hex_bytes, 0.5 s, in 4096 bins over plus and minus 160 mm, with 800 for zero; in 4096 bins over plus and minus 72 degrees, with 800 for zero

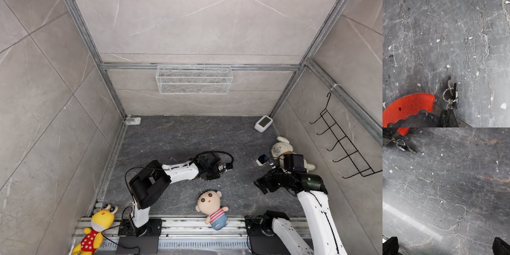R 355 726 278, -23 89 40, 86 -1 51, 93. L 159 835 364, 54 80 28, 12 26 -96, 2. Camera 905, 1 78 63, 100 -1 0

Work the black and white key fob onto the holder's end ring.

7FC7FE8048008008000006A584286A7FB7FD801FEF
